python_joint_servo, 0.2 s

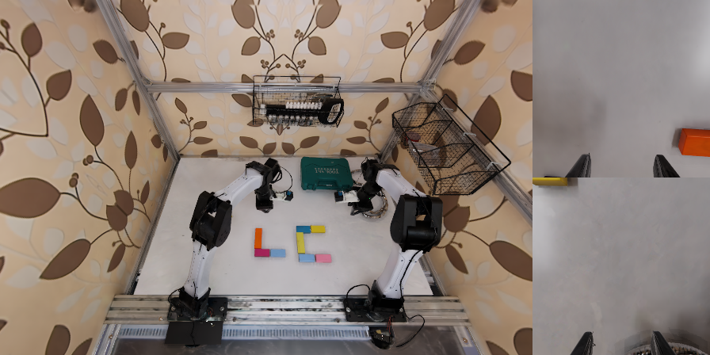R joints -4 113 88 -66 -11 -94, 369 -299 72, 0 20 -98, 100 -1 0, 40. L joints -31 124 107 -67 4 59, 375 70 84, 5 -10 -99, -100 -1 -5, 45. Camera -127 59 889, 63 1 -77, 1 -100 -1
right.servo_j([-0.076, 1.971, 1.540, -1.154, -0.200, -1.639])
right.gripper.move(0.040)
left.servo_j([-0.543, 2.162, 1.860, -1.172, 0.063, 1.024])
left.gripper.move(0.045)

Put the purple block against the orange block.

left.servo_j([-0.483, 2.249, 1.929, -1.221, 0.052, 1.114])
